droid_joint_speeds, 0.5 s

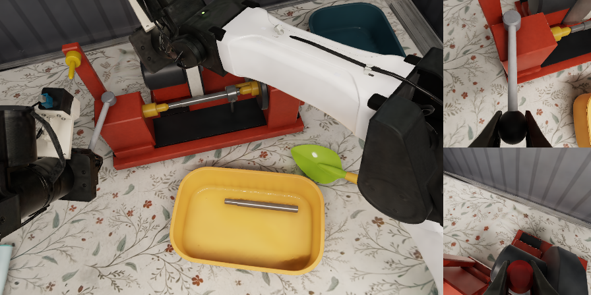R joints 34 132 121 -27 8 6, 539 37 185, 72 33 -61, 42 -91 0, 24. L joints -20 80 55 -26 0 -1, 353 178 144, 59 -21 -78, -32 -95 1, 28. Camera 61 -12 625, 48 -4 -88, -22 -97 -8

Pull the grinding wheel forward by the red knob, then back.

[0.00, 0.00, 0.01, -0.02, 0.00, 0.00, 0.81, 0.00, 0.00, 0.00, 0.00, 0.00, 0.00, 0.77]
